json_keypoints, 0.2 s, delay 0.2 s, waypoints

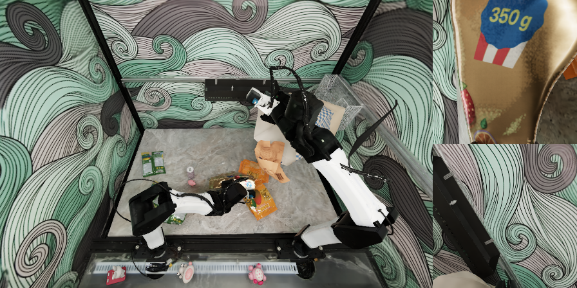R 361 -117 548, 98 19 -3, 12 -47 87, 3. L 260 -18 109, 80 -24 -55, -57 -2 -82, 35. Camera -153 60 887, 65 0 -76, 0 -100 0
{"right": {"points": [243.7, -140.1, 550.9, 360.1, -111.6, 537.3, 362.8, -122.7, 557.8]}, "left": {"points": [163.8, 10.2, 174.7, 244.5, -18.8, 86.5, 275.6, -17.6, 131.5]}}

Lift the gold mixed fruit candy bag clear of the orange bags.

{"right": {"points": [243.7, -140.1, 550.5, 360.3, -112.4, 538.8, 362.6, -121.9, 556.3]}, "left": {"points": [163.4, 11.4, 173.7, 245.2, -18.2, 87.0, 274.4, -17.1, 129.8]}}
